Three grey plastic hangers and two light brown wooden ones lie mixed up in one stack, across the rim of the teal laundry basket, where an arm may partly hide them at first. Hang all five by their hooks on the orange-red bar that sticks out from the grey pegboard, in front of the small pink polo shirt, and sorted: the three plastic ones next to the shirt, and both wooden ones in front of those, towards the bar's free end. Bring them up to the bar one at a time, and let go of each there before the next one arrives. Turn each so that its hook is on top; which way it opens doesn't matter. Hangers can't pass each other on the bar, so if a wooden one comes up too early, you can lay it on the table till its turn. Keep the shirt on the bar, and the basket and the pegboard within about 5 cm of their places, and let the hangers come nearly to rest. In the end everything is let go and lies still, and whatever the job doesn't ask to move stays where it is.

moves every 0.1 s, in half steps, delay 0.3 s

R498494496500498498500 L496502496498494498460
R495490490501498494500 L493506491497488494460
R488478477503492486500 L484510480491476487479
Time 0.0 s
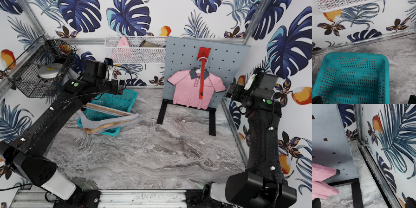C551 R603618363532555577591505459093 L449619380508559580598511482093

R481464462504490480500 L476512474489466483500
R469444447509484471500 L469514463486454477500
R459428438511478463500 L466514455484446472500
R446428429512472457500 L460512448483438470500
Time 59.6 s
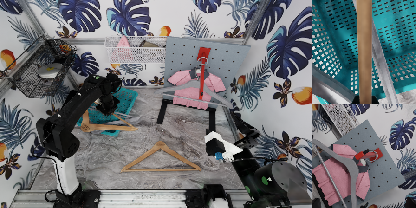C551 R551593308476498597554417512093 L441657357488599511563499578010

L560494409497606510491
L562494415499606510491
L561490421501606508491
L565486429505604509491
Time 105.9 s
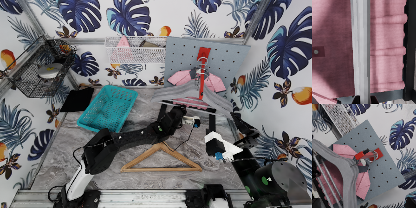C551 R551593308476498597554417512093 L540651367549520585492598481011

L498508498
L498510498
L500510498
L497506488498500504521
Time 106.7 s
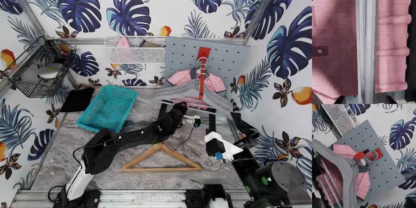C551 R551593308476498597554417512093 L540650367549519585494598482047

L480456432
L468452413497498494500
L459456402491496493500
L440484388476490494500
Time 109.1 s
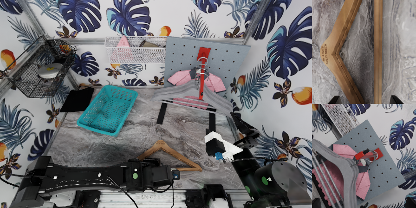C551 R551593308476498597554417512093 L502670292527587542500544410053

L484500495
L492502497
hold
hold
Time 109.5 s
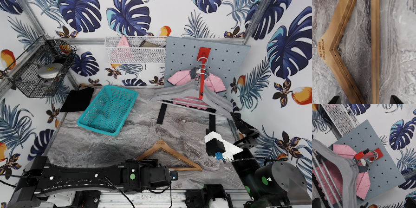C551 R551593308476498597554417512093 L499670291525588541500543410053

hold
hold
hold
hold
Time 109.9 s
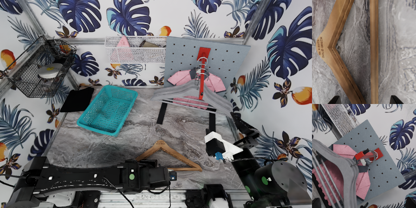C551 R551593308476498597554417512093 L498671291524588541499542409053

hold
hold
hold
hold
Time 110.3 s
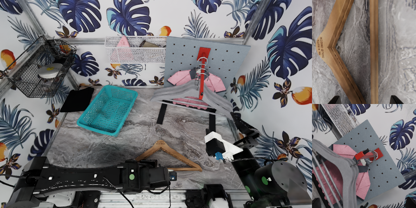C551 R551593308476498597554417512093 L498671291524588541499542409053

hold
hold
hold
hold
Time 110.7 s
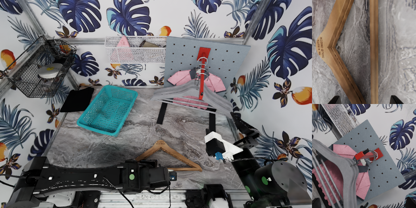C551 R551593308476498597554417512093 L498671291524588541499542409053

hold
hold
hold
hold
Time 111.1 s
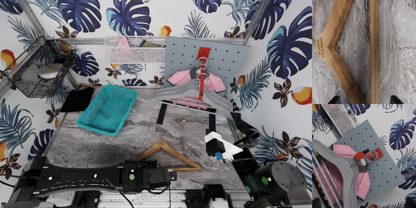C551 R551593308476498597554417512093 L498671291524588541499542409053

hold
hold
hold
hold
hold
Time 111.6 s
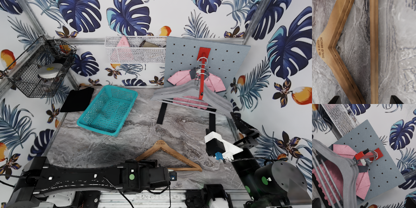C551 R551593308476498597554417512093 L498670291525588541499542409053

hold
hold
hold
hold
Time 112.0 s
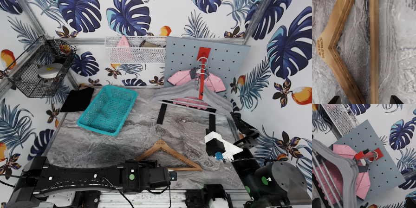C551 R551593308476498597554417512093 L498670291525588541499542409053

hold
hold
hold
hold
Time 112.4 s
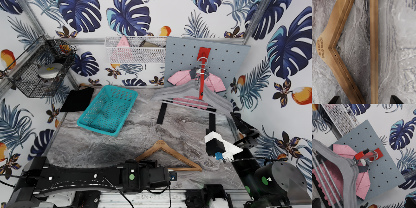C551 R551593308476498597554417512093 L498670291525588541499542409053

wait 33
L500510504492500501500
L501520508486500501500
L501542514474500500500
L500560520464500501500
L502572520454502500500
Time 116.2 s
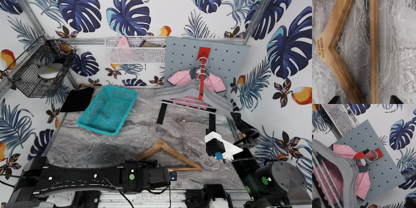C551 R551593308476498597554417512093 L498671291525588540499542409053

L509574515450504498500
L511568507452506496500
L514562501456506494500
L513558493464508493500
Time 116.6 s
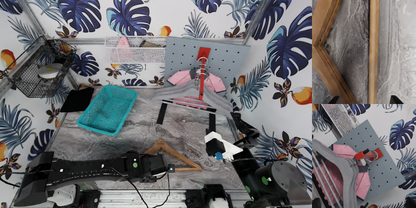C551 R551593308476498597554417512093 L497678295522593530502530405053

L513558491470506493500
L511552489476506494500
L513544493480506494500
L510526495487504493500
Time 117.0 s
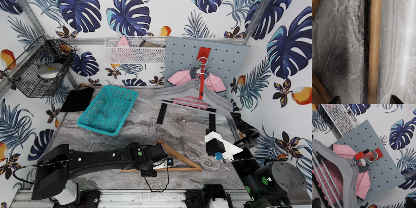C551 R551593308476498597554417512093 L497689298522597510503510401053

L509512495491504493500
L507504495492504495500
L504502496492502495500
L504502496494502497500
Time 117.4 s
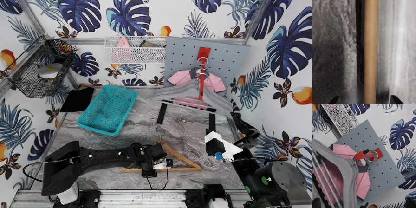C551 R551593308476498597554417512093 L498696298523597504502503400053

L502502496494502497500
hold
hold
hold
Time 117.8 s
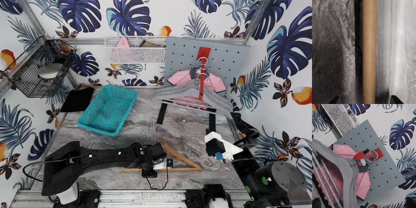C551 R551593308476498597554417512093 L498696298524597503502502400053

hold
hold
hold
hold
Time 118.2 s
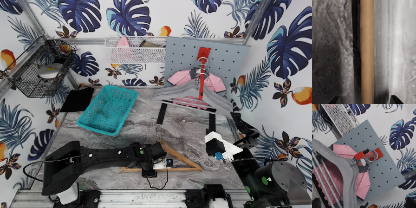C551 R551593308476498597554417512093 L498696297525597501501500400053

L500500500500500500460
L500500500500500500460
L500500500500500500465
L498500500500500500486
L498500502502500502491
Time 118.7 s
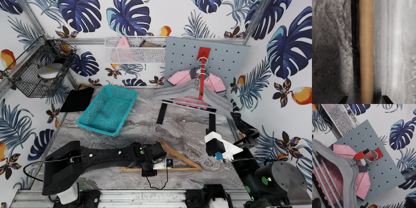C551 R551593308476498597554417512093 L498696297525597500501500400024

L498500502502500502491
L498500502502500502491
L498480504506500501491
L498460504512502499491
L499438506522504496491
L501416512535506493491
L506408519547508490491
L514408525556510485491
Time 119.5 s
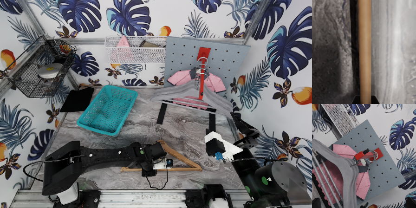C551 R551593308476498597554417512093 L498696297524597501501501400010

L513416531562510483491
L515420539566510484491
L520414544570510480491
L528406547572510476491
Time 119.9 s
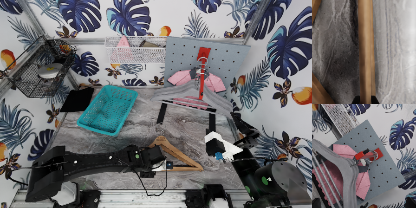C551 R551593308476498597554417512093 L497687298526595518496519402010

L530398549573508474491
L534394551573508472491
L537388554573508470491
L539384554575508471491
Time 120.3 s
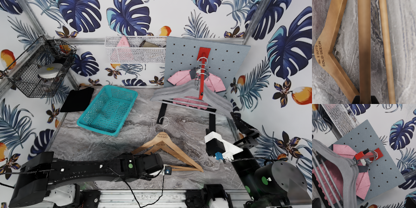C551 R551593308476498597554417512093 L497681301530586541488546412010

L545376554575508469491
L551370555573508466491
L557362559573508464491
L559354561573510464491
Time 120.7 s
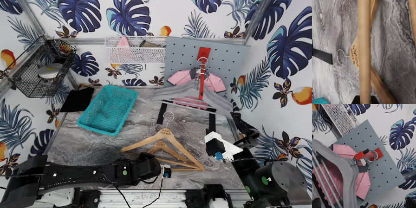C551 R551593308476498597554417512093 L499674307538569562483571431010

L562350566574510462491
L562352568573508464491
L576358567569506466491
L591358558565508466491
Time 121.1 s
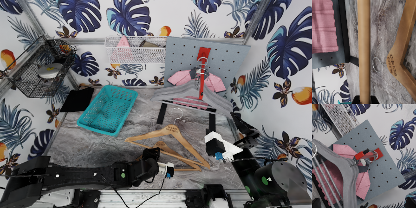C551 R551593308476498597554417512093 L505664314548545575482589458010

L617362541549506466491
L638360524533504463491
L632370510521504464491
L616392502513502467491
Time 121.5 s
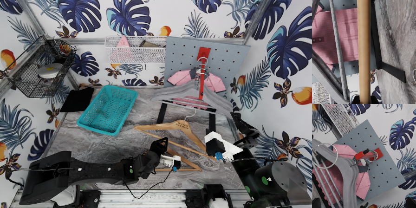C551 R551593308476498597554417512093 L516657324553522582481597486010

L583422495508500475491
L561442495506500480491
L533452495503498484491
L516452495501498484491
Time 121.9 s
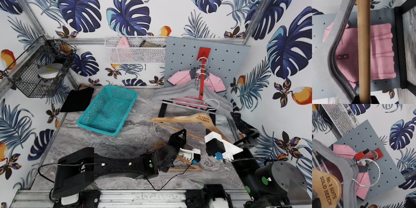C551 R551593308476498597554417512093 L536646327557509582489599497010

L509446495502498482491
L507444495502500480491
L509442493502500478491
L509440493504500476491
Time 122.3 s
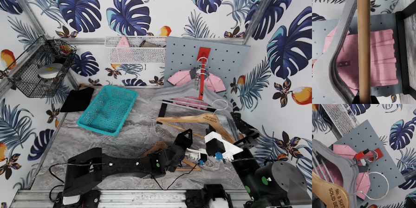C551 R551593308476498597554417512093 L541647328556509582488599497010

L507444495502500478491
L502456496502500480491
L498470498501500486491
L498478500501500490491
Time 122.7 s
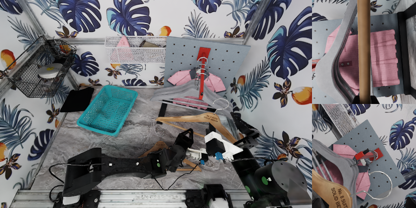C551 R551593308476498597554417512093 L542644327557508582490599498010

L498484500501500494491
L498488500
L498490500
L498492500
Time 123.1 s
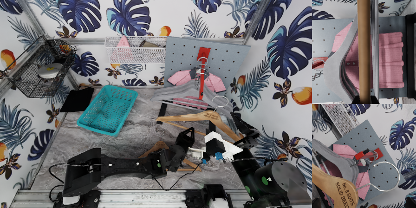C551 R551593308476498597554417512093 L543641327557504582495600498010

L498492500
L498492500
L498492500
L498494500
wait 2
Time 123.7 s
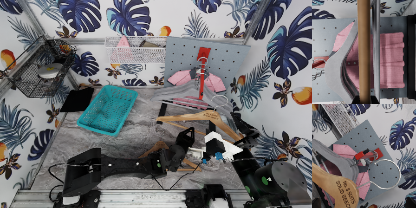C551 R551593308476498597554417512093 L543641327557503582496600498010

L500506500
L500506500
L500506500
L500506500
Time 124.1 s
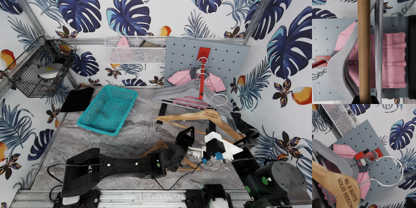C551 R551593308476498597554417512093 L542639327557503582497600499010

L500506500
L493504513500496502491
L486504527500494502491
L479502538500492502491
L474502548500490502491
L471498552500490502491
L473496550500492500491
L484496547
L492498547504500498491
L503506556
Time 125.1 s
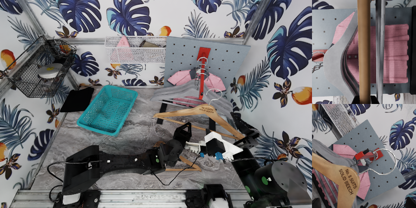C551 R551593308476498597554417512093 L539639333553503585497600499010

L512516565
L522526572506502501491
L525544575506502503491
L521548574506500503491
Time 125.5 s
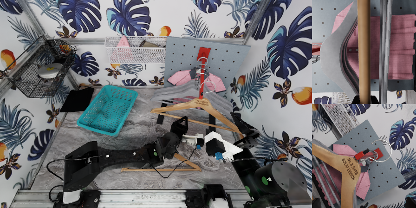C551 R551593308476498597554417512093 L537637341551501586499600499010

L516548572504500500491
L509552559502498502491
L500558550
L494564540500498504491
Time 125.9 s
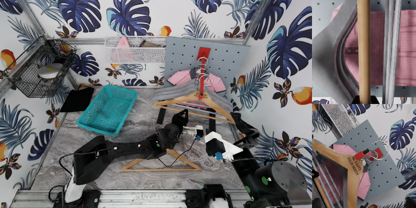C551 R551593308476498597554417512093 L539639352551498586501600502010

L491570535497496506491
L491562529498496504491
L494556522498496504491
L499550514
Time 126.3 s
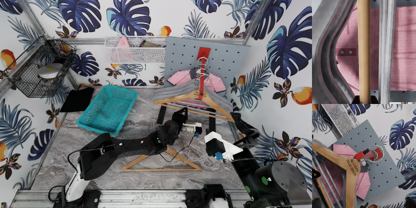C551 R551593308476498597554417512093 L540643357551498586500600503010

L501546508
L499546508497498506491
L499546508497498506491
L499544508497498506491
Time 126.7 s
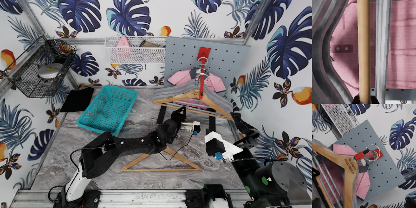C551 R551593308476498597554417512093 L538645359550497587500600503010

L497534506497498506491
L495518506
L496504502
hold
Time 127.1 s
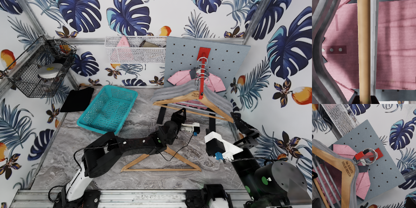C551 R551593308476498597554417512093 L539649360550499587499600502010

hold
hold
hold
L500498500500502500524
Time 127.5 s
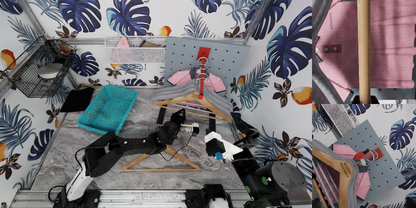C551 R551593308476498597554417512093 L538651361549499587498600502010

L500498500500502500524
L502500498500502500518
L500504500
L500506500
L500506500
L497504490498500504521
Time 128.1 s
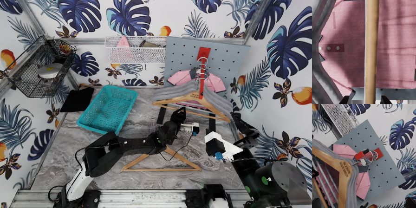C551 R551593308476498597554417512093 L538650361549498587500600503032

L496502480498500504521
L493496469498500504512
L491478465
L491464445
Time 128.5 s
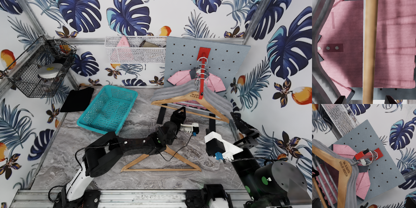C551 R551593308476498597554417512093 L538651360549499587499600502047

L488460429
L476474409492498495500
L467486403484496497500
L451502401468490497500
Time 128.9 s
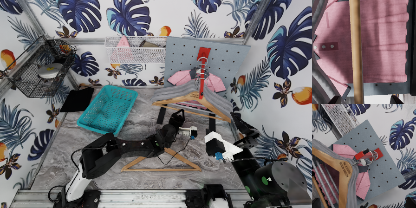C551 R551593308476498597554417512093 L536652356549502587496600501053

L440518402456486498500
L430538403446482503500
L426556405441482507500
L422570405437480510500
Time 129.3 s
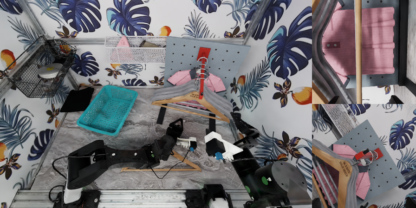C551 R551593308476498597554417512093 L531652340549510586495600492053

L418578404436480514500
L416580404434480516500
L414574404434480516500
L418564404434482514500
